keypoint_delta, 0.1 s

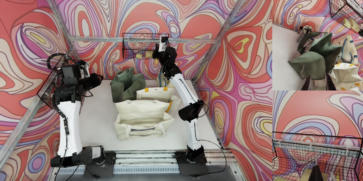R 147 404 727, -23 -14 96, 97 2 24, 2. L -203 460 456, 30 51 81, 86 -52 0, 21. Camera 886, 1 78 63, 100 -1 0

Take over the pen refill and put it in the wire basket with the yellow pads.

R509500509503503501495502499 L500500500497502500504497500
